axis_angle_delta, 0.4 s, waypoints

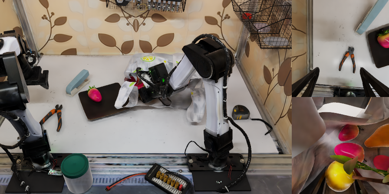R 360 -45 26, 59 49 -64, 64 -77 -1, 52. L 252 381 151, 32 2 -95, 7 -100 0, 92. Camera -521 -55 756, 76 0 -65, 0 -100 0

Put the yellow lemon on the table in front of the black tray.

right position: -0.1 -0.1 1.4; rotation: -0.66 0.62 0.43 0.6; gripper: 4.8
left position: -0.1 -0.1 0.0; rotation: 0.91 -0.39 -0.09 0.3
